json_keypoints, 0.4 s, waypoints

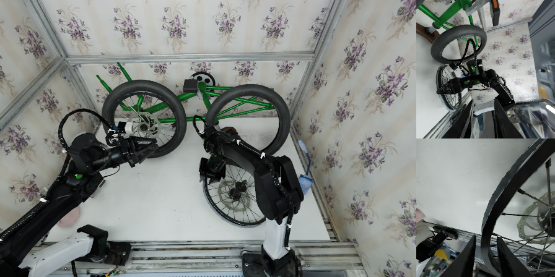R 266 -54 118, -13 33 -94, -6 -95 -32, 36. L 255 112 340, 49 -87 -1, -18 -11 98, 34. Camera -156 -99 840, 67 5 -74, 8 -100 0
{"right": {"points": [280.9, -92.8, 230.6, 267.2, -27.5, 127.1, 264.0, -80.0, 109.3]}, "left": {"points": [196.2, 216.9, 341.3, 250.0, 109.3, 366.6, 259.9, 115.3, 314.0]}}

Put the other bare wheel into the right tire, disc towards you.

{"right": {"points": [280.9, -92.3, 227.0, 266.6, -27.8, 123.1, 263.7, -79.8, 105.7]}, "left": {"points": [196.2, 216.9, 341.5, 250.0, 109.2, 367.3, 259.9, 115.3, 313.9]}}
